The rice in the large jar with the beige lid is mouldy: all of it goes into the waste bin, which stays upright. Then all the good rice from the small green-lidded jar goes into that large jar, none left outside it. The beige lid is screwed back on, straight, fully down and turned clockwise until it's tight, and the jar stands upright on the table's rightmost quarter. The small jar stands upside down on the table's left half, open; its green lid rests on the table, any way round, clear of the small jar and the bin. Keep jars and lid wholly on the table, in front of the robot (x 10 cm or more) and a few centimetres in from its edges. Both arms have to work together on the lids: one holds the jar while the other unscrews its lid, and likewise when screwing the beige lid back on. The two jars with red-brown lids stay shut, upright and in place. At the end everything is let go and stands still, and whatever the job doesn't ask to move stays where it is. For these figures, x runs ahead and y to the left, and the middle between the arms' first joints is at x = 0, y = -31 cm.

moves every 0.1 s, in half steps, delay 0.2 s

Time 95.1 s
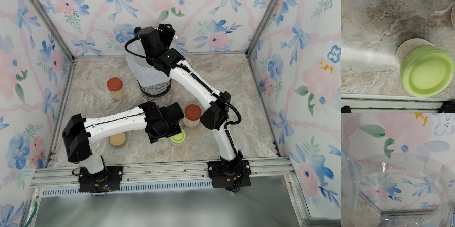C562 R494642423520521596536408513082 L497708330518598509593480530092

hold
hold
hold
hold
hold
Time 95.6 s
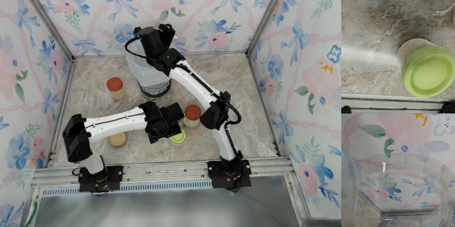C562 R494642423520521596536408513082 L496708330517598509594481530092

R509500498501500504490
R520500496503498510490
R545502488505496522490
R566492479509496539490
R575478471515494552490
R572474468519490560490
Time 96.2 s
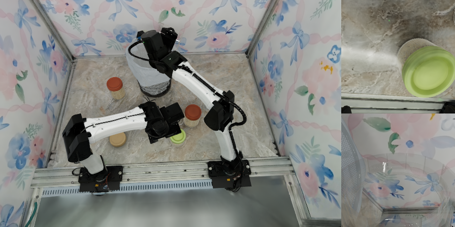C562 R498647422520524595536408516082 L496708330517598509594481530092

R564488467519486560490
R555504469517484558490
R545520473516480557490
R541528474516478557490
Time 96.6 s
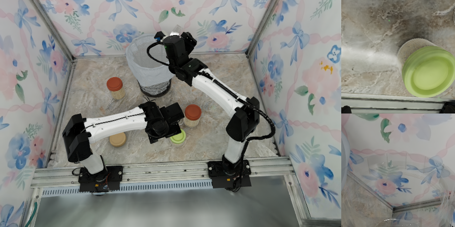C562 R514647416514523596554417512082 L496708330517598509594481530092

R536536478515474555490 L511502504498500504500
R531538482515470555490 L521502506495500507500
R523542486515466555490 L543504517493500516500
R514548491514462554490 L555506519488500523500
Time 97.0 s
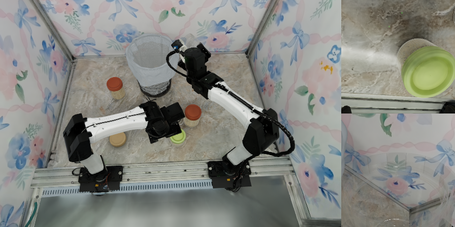C562 R526655411504522598570430513082 L497708331516598508594482530092

R503552495512458552490 L554516518486500527500
R498554494510454549490 L539528512485500528500
R492554494509452548490 L507538496486500524500
R488550492507448546490 L491542489490500519500
